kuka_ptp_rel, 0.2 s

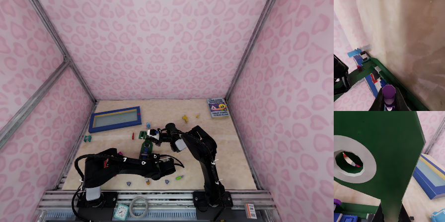R joints 33 121 52 55 -48 -25, 333 63 89, 13 98 -18, 97 -9 23, 17. L joints -72 113 61 -33 -52 19, 229 24 37, 76 20 -62, -64 6 -76, 15. Camera -114 -80 884, 64 1 -77, 0 -100 -2

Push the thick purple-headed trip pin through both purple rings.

R: GRIP(0.0)
L: PTP_REL {A1 0.39, A2 -0.23, A3 0.40, A4 -0.64, A5 1.10, A6 0.48}
L: GRIP(0.0)
